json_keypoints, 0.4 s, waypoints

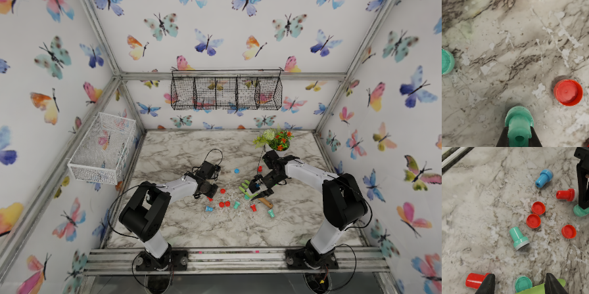R 242 -72 101, -24 67 -70, 85 50 18, 42. L 301 114 37, 34 -23 -91, -54 -84 1, 16. Camera -128 75 887, 64 -1 -77, -1 -100 1
{"right": {"points": [270.8, -152.0, 185.2, 215.5, -87.2, 95.2, 268.0, -56.4, 106.4]}, "left": {"points": [260.1, 141.7, 146.2, 291.4, 99.1, 36.9, 311.1, 129.6, 36.7]}}

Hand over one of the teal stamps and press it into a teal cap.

{"right": {"points": [272.2, -139.9, 188.1, 214.8, -89.7, 90.4, 264.7, -53.9, 99.2]}, "left": {"points": [288.1, 132.4, 195.2, 325.8, 95.6, 86.9, 336.5, 112.5, 86.7]}}
